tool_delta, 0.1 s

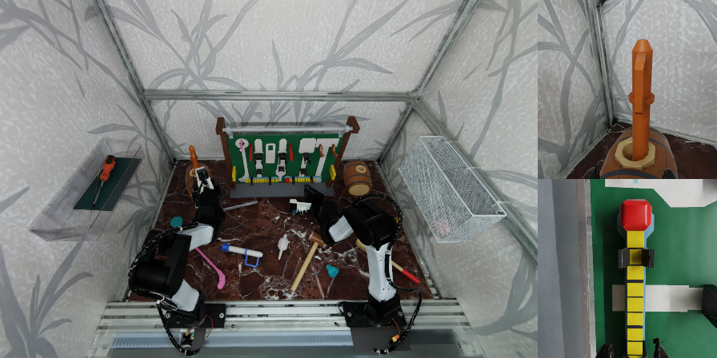R 181 784 591, -30 1 95, 1 -100 1, 25. L -261 658 545, -49 -2 87, 87 8 49, 35. Camera 883, 1 77 64, 100 -1 0

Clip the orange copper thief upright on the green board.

R500500500500500500501 L504508505495501498499
